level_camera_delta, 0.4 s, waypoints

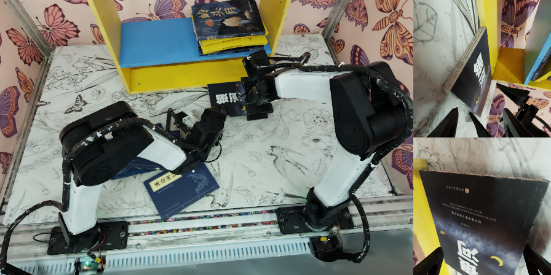R 144 676 518, -8 88 47, 15 47 -87, 93. L 39 658 450, 33 34 88, 12 -94 31, 54. Camera 710, 0 87 49, 100 0 0

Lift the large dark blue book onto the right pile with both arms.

R498499508504500501501 L499511500499500501501
